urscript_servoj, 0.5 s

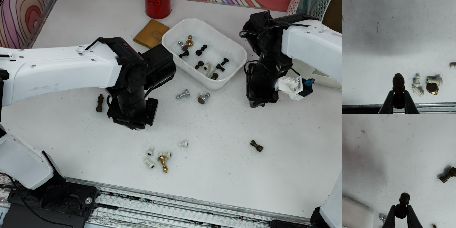R joints 27 110 82 -63 -1 113, 311 -142 75, -1 0 -100, -100 -7 1, 15. L joints -41 88 57 -59 0 -38, 187 139 76, -1 0 -100, -4 -100 0, 16. Camera -121 3 717, 48 8 -87, 17 -98 1
servoj([0.4736, 1.9128, 1.4303, -1.1039, -0.0149, 1.9680]) # right
rq_move(212) # right
servoj([-0.7184, 1.5273, 0.9880, -1.0318, -0.0014, -0.6585]) # left
rq_move(210) # left

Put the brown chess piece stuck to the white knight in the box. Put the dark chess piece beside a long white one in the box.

servoj([0.4736, 1.9138, 1.4304, -1.1027, -0.0103, 1.9612]) # right
rq_move(255) # right
servoj([-0.7006, 1.6138, 1.1130, -1.0198, -0.0088, -0.5748]) # left
rq_move(255) # left
